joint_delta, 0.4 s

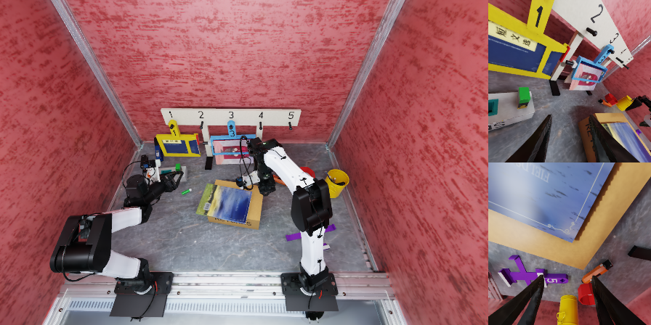R joints 25 114 104 -80 1 -77, 342 -146 140, 0 -3 -100, 98 21 0, 64. L joints 3 85 28 44 34 -26, 392 231 166, 84 -51 -20, -35 -77 53, 54. Camera -125 -63 881, 63 0 -77, 1 -100 0

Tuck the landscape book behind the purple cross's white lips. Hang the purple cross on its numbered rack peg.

R398469387543502776501 L574415437243832395483
